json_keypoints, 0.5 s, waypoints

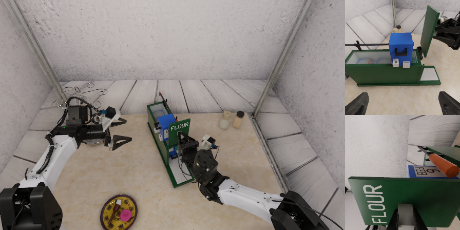R 383 -57 264, 94 35 1, 1 1 -100, 18. L 409 168 274, 33 -89 -32, -94 -34 0, 94. Camera -75 5 863, 69 -4 -72, -4 -100 2
{"right": {"points": [270.1, -98.6, 262.9, 382.6, -57.3, 283.2, 382.9, -56.8, 245.5]}, "left": {"points": [369.9, 274.3, 313.3, 355.5, 148.2, 274.3, 462.3, 187.1, 274.6]}}

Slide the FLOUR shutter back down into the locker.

{"right": {"points": [269.2, -99.1, 241.3, 380.4, -55.0, 254.4, 380.8, -54.6, 234.4]}, "left": {"points": [370.0, 274.2, 313.2, 355.3, 148.0, 274.5, 462.4, 186.9, 274.8]}}
